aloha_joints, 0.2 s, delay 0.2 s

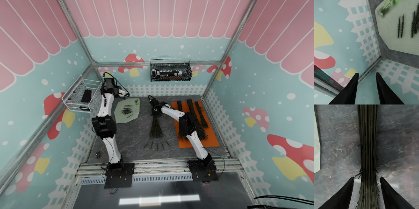R joints 39 140 123 -50 5 38, 454 36 46, 35 17 -92, 2 -98 -18, 58. L joints 6 120 121 -41 2 113, 578 365 257, 77 6 -64, -62 32 -72, 39. Camera -126 55 884, 65 -4 -76, -5 -100 2
[0.107, 2.087, 2.109, -0.715, 0.033, 1.976, 0.42, 0.676, 2.451, 2.144, -0.866, 0.082, 0.659, 0.62]

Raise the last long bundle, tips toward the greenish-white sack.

[0.107, 2.087, 2.109, -0.715, 0.033, 1.976, 0.42, 0.676, 2.504, 2.147, -0.838, 0.080, 0.651, 0.62]
